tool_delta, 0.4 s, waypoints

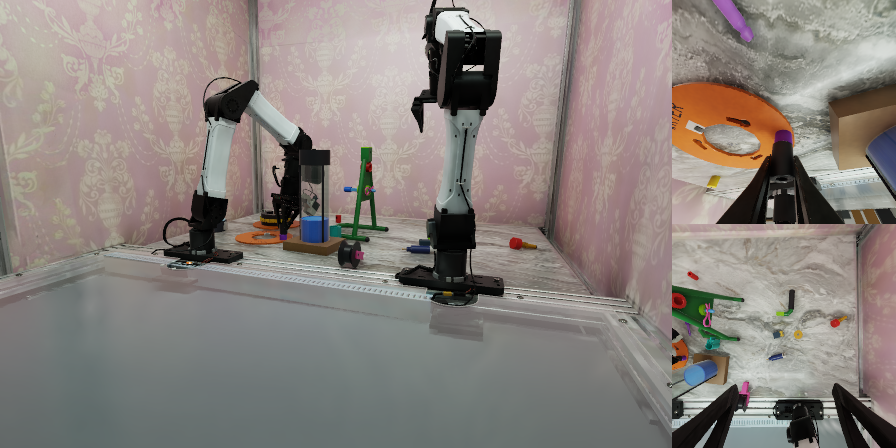R 268 -56 1024, 14 91 40, 94 1 -35, 94. L -154 222 1146, -18 97 -15, 68 1 -73, 22. Camera 273, 0 19 98, 100 0 0

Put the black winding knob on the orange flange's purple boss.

R500500500 L499501500500500500514
